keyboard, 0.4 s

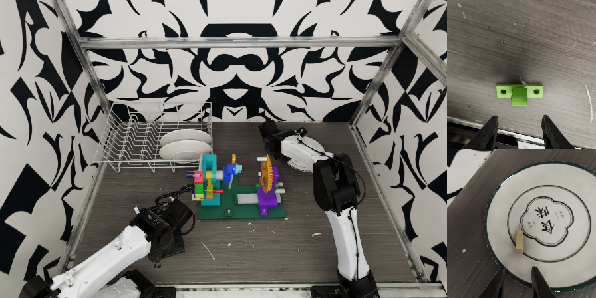R 272 828 661, 46 73 50, 56 20 -81, 28. L -160 821 255, -3 99 12, 95 0 30, 46. Camera 887, 1 78 63, 100 -1 0

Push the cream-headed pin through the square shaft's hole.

R> d5 f11 w8 k3 q1 l2 x1 L> f1 s1
